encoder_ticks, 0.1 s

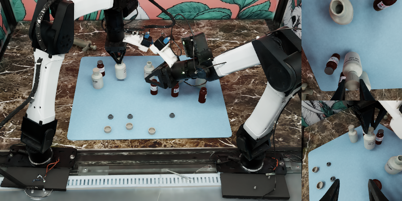R joints 36 81 34 13 -31 -5, 248 -11 119, 26 84 -48, 89 -40 -22, 46. L joints -28 117 103 -74 1 61, 349 106 108, 0 -3 -100, -100 1 0, 22. Camera -576 -33 862, 69 2 -72, 3 -100 0
2456,2973,2438,2195,1697,1986,46,1730,3383,3219,1208,2061,2744,22

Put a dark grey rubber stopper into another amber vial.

2509,2972,2571,1765,1856,1987,38,1726,3397,3191,1229,2042,2729,0
